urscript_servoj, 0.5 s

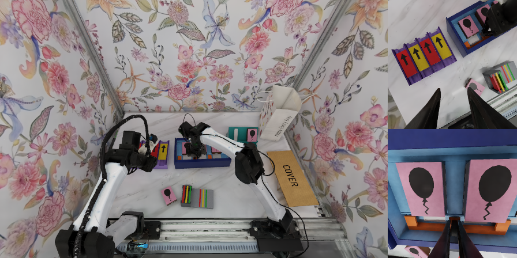R joints 46 138 125 -70 2 43, 349 52 70, 10 7 -99, 4 -100 -7, 13. L joints -4 62 57 -58 11 20, 249 253 190, 43 -22 -88, -45 -89 0, 49. Camera -135 57 881, 64 0 -77, -1 -100 0
servoj([0.8083, 2.4151, 2.1882, -1.2196, 0.0267, 0.7530]) # right
rq_move(219) # right
servoj([-0.0777, 1.0850, 0.9975, -1.0144, 0.1857, 0.3462]) # left
rq_move(121) # left

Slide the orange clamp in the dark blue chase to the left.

servoj([0.7979, 2.3983, 2.2344, -1.2779, 0.0217, 0.7436]) # right
rq_move(163) # right
rq_move(119) # left
